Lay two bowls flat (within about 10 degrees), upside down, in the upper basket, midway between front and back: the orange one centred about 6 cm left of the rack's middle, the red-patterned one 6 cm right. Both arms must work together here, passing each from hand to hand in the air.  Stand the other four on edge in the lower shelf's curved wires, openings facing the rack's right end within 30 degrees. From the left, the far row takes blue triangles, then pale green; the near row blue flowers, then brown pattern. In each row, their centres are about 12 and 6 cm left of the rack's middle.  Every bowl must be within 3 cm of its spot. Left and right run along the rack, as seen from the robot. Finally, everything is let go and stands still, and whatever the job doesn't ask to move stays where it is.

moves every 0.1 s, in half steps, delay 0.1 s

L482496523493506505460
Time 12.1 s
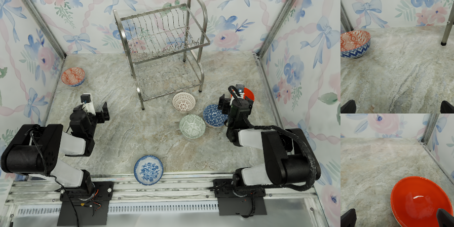C561 R574688378522534592597488481093 L414694370490529595599506508093

L464494546485512510460
L459488556484516512463
L462486564480524514483
L468496558473530514491
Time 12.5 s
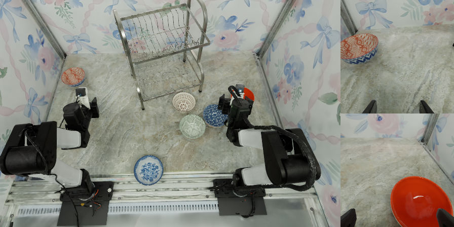C561 R574688378522534592597488481093 L407692377490533594599510507043

L470502551472528513500
L469508549469530512500
L469518547465532513500
L470520541467528512500
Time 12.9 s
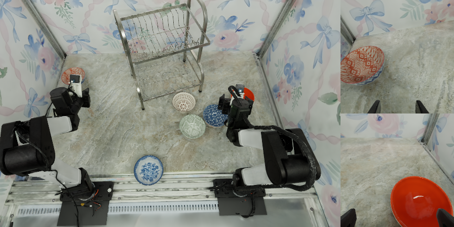C561 R574688378522534592597488481093 L399688387496541591598518496038

L467514540468528510500
L471514535468528510500
L470514534470526509500
L481516521477522506500
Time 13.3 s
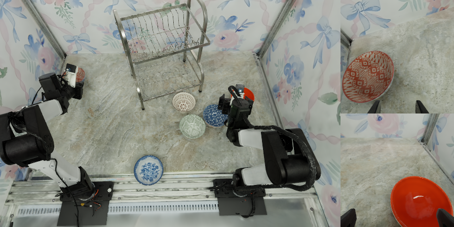C561 R574688378522534592597488481093 L391687395502552586596523484038

L487518512478520504500
L491518509481518501500
L488510514484516502500
L488504514488514501500
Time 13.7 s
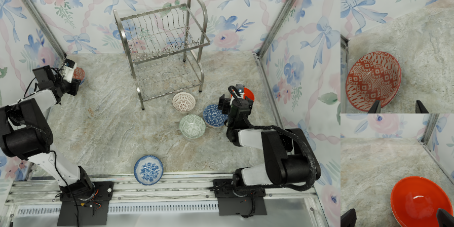C561 R574688378522534592597488481093 L387688399506559580594525475038

L491504511488512501500
L491504509490512500500
L491504509491510501500
L491504509493510500500
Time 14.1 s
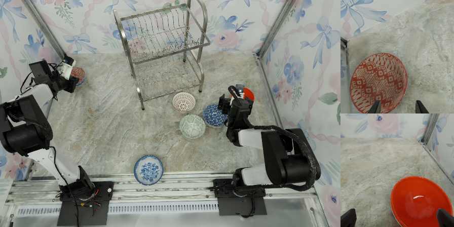C561 R574688378522534592597488481093 L385687401507563577592526470038

L493504510493510500500
L497502507494508499500
L500504503496506498500
L501504502498504497500
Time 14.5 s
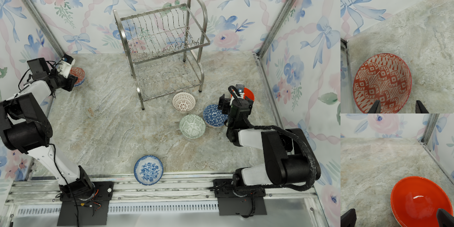C561 R574688378522534592597488481093 L384687402508565576591526468038

L501502502
hold
hold
hold
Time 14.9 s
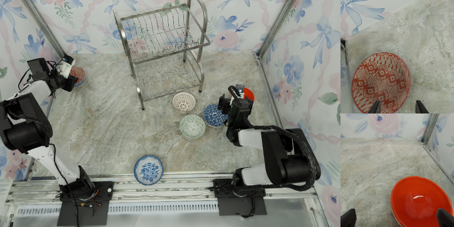C561 R574688378522534592597488481093 L384688402509566575591526467038

hold
hold
hold
hold
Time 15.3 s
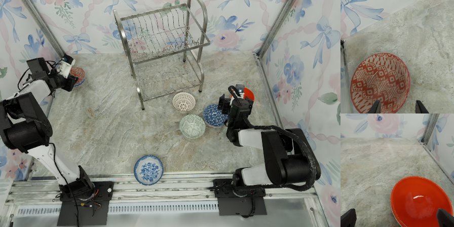C561 R574688378522534592597488481093 L384688402510566575591525466038

L510516525
L520530545
L525540556500500500500
L527534552
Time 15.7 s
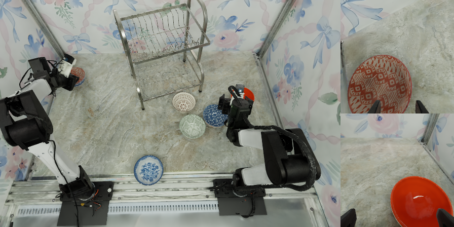C561 R574688378522534592597488481093 L385691405512566574591524465038

L518526539
L505518531507494503500
L499516526507494503500
L498518521507494503500
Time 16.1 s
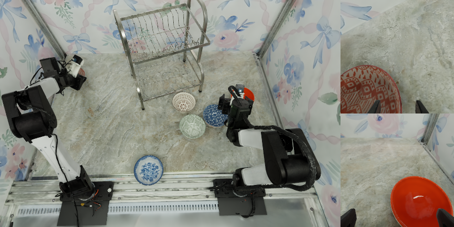C561 R574688378522534592597488481093 L389697410514567573590522463038

L497512517504494502500
L499508516504494502500
L500510514504496502500
L500512514504496502500
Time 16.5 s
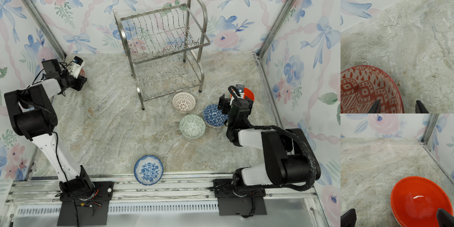C561 R574688378522534592597488481093 L388700411513566574590522463038

L503514515504496502500
L505510514504496502500
L504504512504496502500
L503500510502496503500
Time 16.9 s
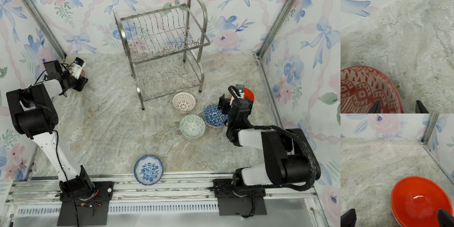C561 R574688378522534592597488481093 L388703412514566574590522463038

L500500507502496503500
L500500507
L502500506
L502500506
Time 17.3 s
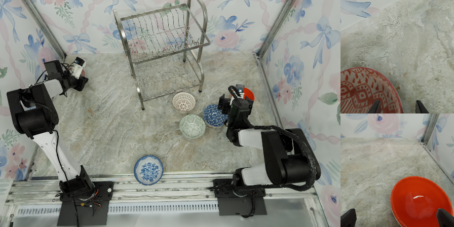C561 R574688378522534592597488481093 L388702413513566574590523464038

hold
hold
L499504498
L500504497
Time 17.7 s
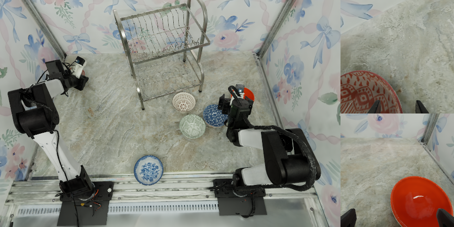C561 R574688378522534592597488481093 L388702414511565575590524465038

L500504497
L500504497
L500504497
R500500500500500500476 L500504497499500498462
R500500500500500500476 L500504497499500498462
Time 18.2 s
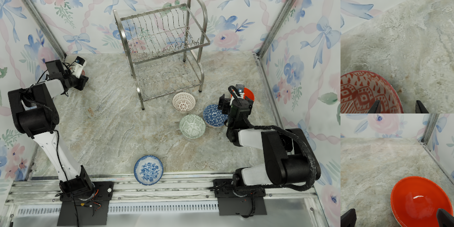C561 R574688378522534592597488481087 L388702414511565575591525465028

R500500500500500500487 L500504497499500498483
L502500496500500500495
L502500496500500500494
L502502496500500500494
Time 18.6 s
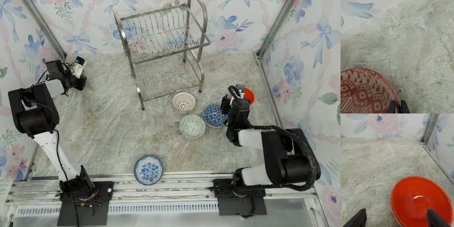C561 R574688378522534592597488481069 L388702414511565575591524466006

R485490496502496506500 L503472493
R471480491503492510500 L506442491498500497495
R470476492504492512500 L507436490
R466472490505492514500 L523416481500500486494
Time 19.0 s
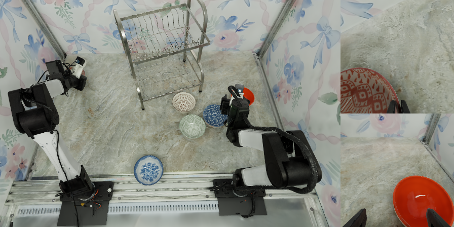C561 R572687377520534592598489482069 L389702413511566574591523465006

R467478489503492515500 L535396477504498478494
R466480487502492516500 L544382476509498474494
R463474487503492518500 L556376472512498469494
R459472487504490519500 L566380468513498463494
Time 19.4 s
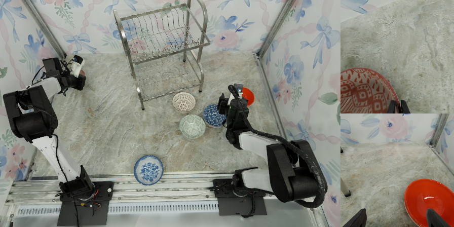C561 R567683375515533593599495486069 L392696408516569571594511468007

R463476490503492518500 L562398473511500467494
R463472490503492518500 L564408469512500465494
R462468488504492519500 L567408467512498462494
R466468490504492517500 L558414471511498467494
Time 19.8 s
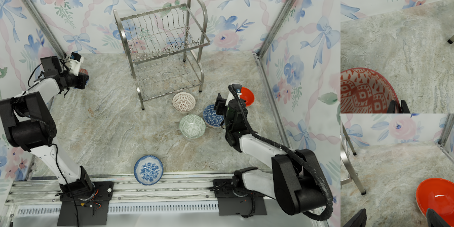C561 R562680373508533594600502491069 L401689402526566571595495471007

R464464491506492518500 L560404474514500465494
R461462491504490519500 L563398472515498462494
R465466493506492518500 L555410473516500467494
R464460491506492518500 L561406471517500466494
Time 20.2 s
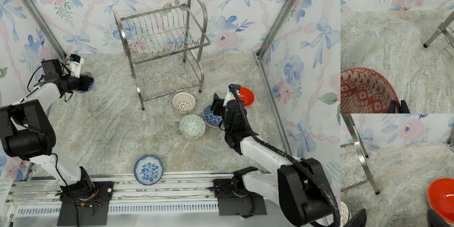C561 R557676371501531595599509496069 L410684395534562570594477475007

R462460488504490519500 L563402472518500463494
R467464489504492517500 L554410479517500468494
R467458489506492518500 L559402475517500466494
R462460488504492519500 L562400473519500462494
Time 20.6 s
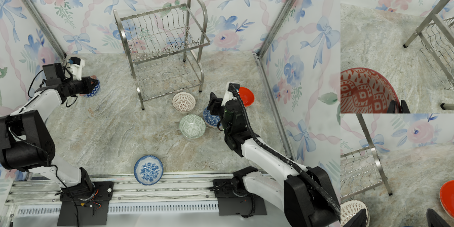C561 R552672369495529595599516500069 L418679389542557570589460478007

R467464489504492517500 L553410474518500467494
R466458487506492518500 L558404471519500464494
R468458486505492521500 L561400471519500462494
R469462488504492519500 L551408476518500467494
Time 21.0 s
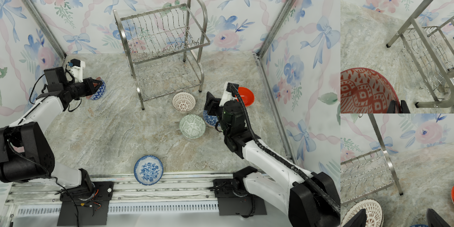C561 R547668367489528595597523505069 L426674383549550571582445482007

R466456487504492519500 L556404472519502464494
R463454487504490519500 L558400468518500460494
R469460488504492517500 L549410472518500467494
R468456486506492518500 L556404468518502463494
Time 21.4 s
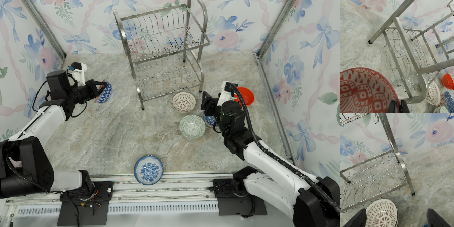C561 R541664364482525595595530510069 L434669377555542572571431485007

R466456483504492519500 L556400468518500460494
R472458485504492517500 L546410472518500467494
R472450485504494519500 L551406468518500463494
R470450485505492521500 L554400469517498458494
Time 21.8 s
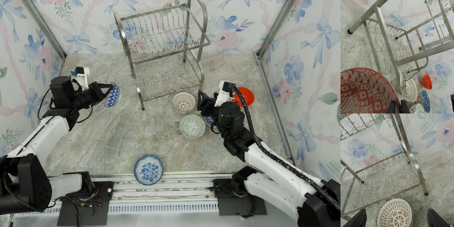C561 R536660362475523594592536515069 L442663371561533572558420487007

R473458487504494517500 L543412474518498467494
R472454485504494519500 L546406472518498463494
R470450482504492519500 L546402475517494458494
R464440477505490524500 L555402470517492451494
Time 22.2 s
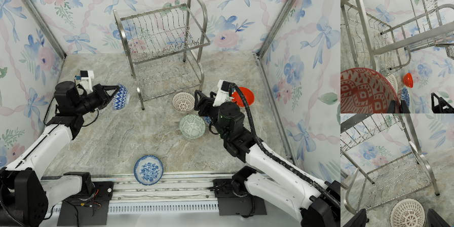C561 R531656360469520593588542520069 L450658366566523571543411489006

R464436477506490525500 L564398469518494446494
R463438475506492525500 L560394474518492443494
R465440476503492525500 L552390480519488440494
R465440476503492525500 L549382482519486437494
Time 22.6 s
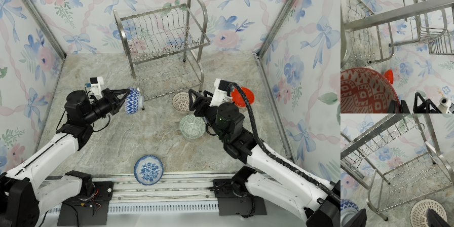C561 R524649355460515590582550528069 L463655360570512570523403493006

R469436478504492527500 L546378485519486434494
R468436476504492527500 L542376487518486433495
R467436474504492527500 L539380492516484432494
R480446482505496521500 L515398497516484447495
